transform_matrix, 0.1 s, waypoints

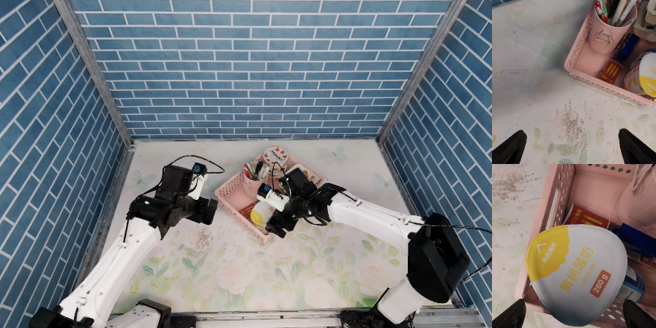R 293 -37 115, 26 40 -88, 84 -54 0, 90. L 297 196 201, 57 -24 -79, -38 -92 0, 92. Camera -115 77 874, 64 -2 -77, -2 -100 1
right matrix: 0.473 0.842 0.258 0.293 0.742 -0.539 0.400 -0.037 0.476 0.002 -0.880 0.115; gripper: 0.090
left matrix: 0.727 -0.382 0.570 0.297 -0.298 -0.924 -0.239 0.196 0.618 0.004 -0.786 0.201; gripper: 0.092

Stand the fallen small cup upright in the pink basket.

right matrix: 0.473 0.838 0.272 0.296 0.736 -0.546 0.401 -0.035 0.485 0.011 -0.874 0.097
left matrix: 0.726 -0.382 0.571 0.298 -0.301 -0.924 -0.236 0.196 0.618 -0.001 -0.786 0.201
